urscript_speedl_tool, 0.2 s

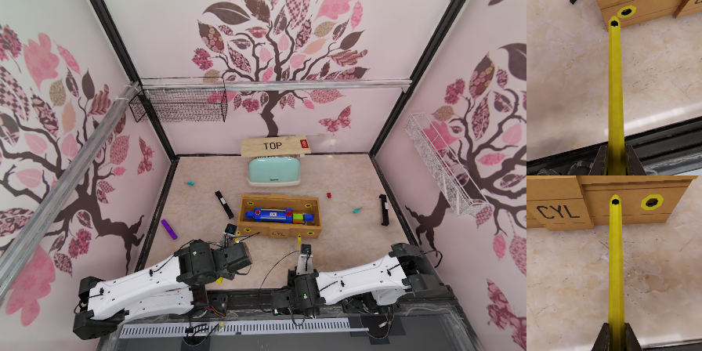R 123 780 217, 5 75 65, 100 1 -9, 12. L -129 715 229, 3 91 42, 96 9 -27, 12. Camera 888, -1 77 64, 100 1 0

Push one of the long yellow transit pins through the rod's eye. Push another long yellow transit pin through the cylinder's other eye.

speedl(in_tool([-0.059, 0.077, 0.065, 0.00, 0.04, -0.05]), a=5) # right
rq_move(255) # right
speedl(in_tool([-0.011, 0.060, 0.007, -0.08, 0.29, -0.05]), a=5) # left
rq_move(254) # left
